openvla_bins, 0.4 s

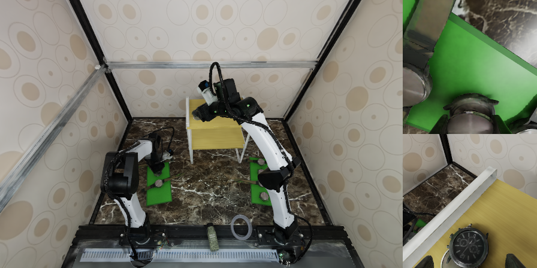R 0 -109 731, -60 -10 80, 72 -51 48, 63. L -248 202 925, -2 65 76, 67 57 -47, 39. Camera 876, 1 -64 -77

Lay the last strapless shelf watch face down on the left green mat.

125 129 133 127 128 127 173 128 128 128 128 128 128 96
